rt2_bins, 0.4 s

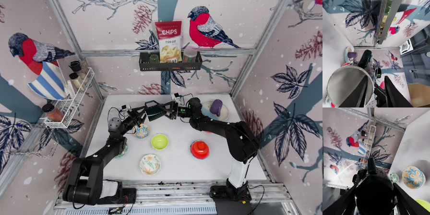R 389 54 260, 17 98 0, 26 -4 -96, 68. L 362 145 294, 67 -73 14, -6 13 99, 32. Camera -120 65 881, 65 -1 -76, -2 -100 -1

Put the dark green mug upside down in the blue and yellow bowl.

0 131 124 124 112 116 127 78 104 157 123 156 131 127 164
